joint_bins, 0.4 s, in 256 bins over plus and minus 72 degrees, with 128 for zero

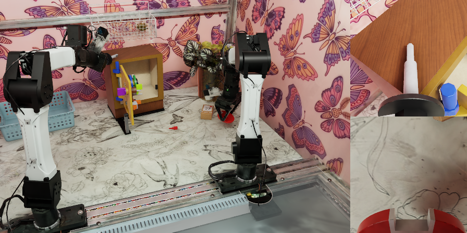R joints -16 106 73 -57 -1 -54, 323 -390 63, 3 4 -100, 61 -79 -1, 71. L joints -23 102 88 -11 11 22, 488 66 291, 75 -52 -40, -64 -72 -25, 22. Camera -685 148 715, 82 -26 -51, -30 -95 0

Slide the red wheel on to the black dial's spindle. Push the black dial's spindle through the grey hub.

134 126 131 126 109 123 84 137 120 105 154 147 152 0
